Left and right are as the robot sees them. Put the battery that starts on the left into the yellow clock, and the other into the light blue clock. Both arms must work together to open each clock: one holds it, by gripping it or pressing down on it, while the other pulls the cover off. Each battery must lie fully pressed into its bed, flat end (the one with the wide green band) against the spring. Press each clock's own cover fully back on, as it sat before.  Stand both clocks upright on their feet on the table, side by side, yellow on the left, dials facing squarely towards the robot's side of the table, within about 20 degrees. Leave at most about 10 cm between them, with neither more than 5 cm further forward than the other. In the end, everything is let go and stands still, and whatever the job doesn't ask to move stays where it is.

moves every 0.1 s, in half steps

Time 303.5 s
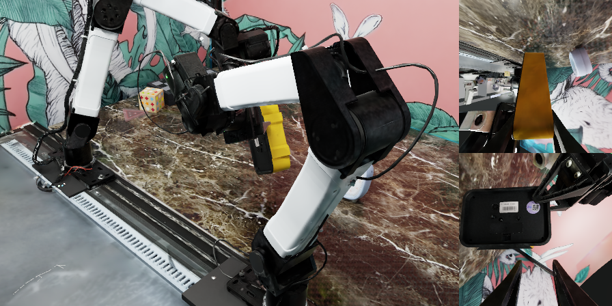C531 R518594443563530572482415550044 L516607465534546418592499538041

R522506468493510491500 L508492512521522466490
R522506479493508491500 L507494514526526461490
R516502487497506492500 L507498514528528460490
R513500490497506492500 L506500516528528460490
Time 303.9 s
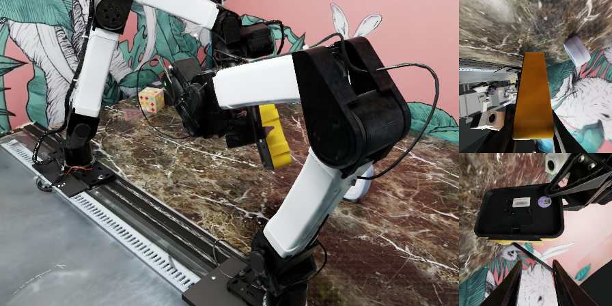C531 R520595441565530570483417552044 L517605466533549419594478526041

R511498494499504493500 L507502518528528460490
R509498495498504495500 L507506518529528458490
R505500498 L508510521529528458490
R503500499 L509512524530528456490
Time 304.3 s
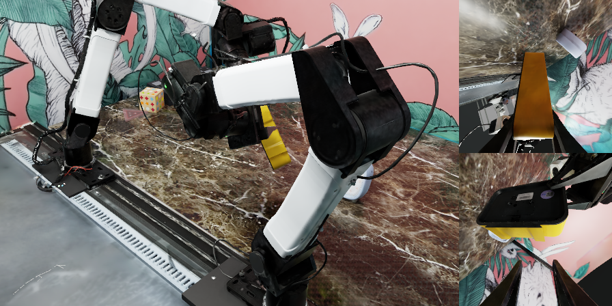C531 R521595440567529569481417553044 L517605467533552421590458510041

R502500501 L511512524530528456490
L513512525530528454490
L513512525532528455490
L515512526532528455490
